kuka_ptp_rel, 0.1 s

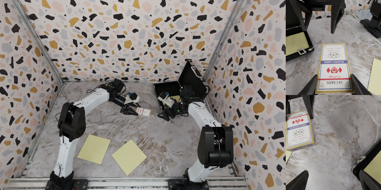R joints 1 95 69 -40 -39 -46, 372 -192 150, 32 64 -70, 85 -52 -9, 84. L joints -27 130 110 -52 62 70, 368 -43 152, -27 -86 -44, -96 29 2, 52. Camera -125 -54 887, 64 -2 -77, -1 -100 2

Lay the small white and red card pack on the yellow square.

R: PTP_REL {A1 0.34, A2 -0.18, A3 -0.04, A4 -0.31, A5 -0.34, A6 -0.64}
R: GRIP(84.1)
L: GRIP(10.8)
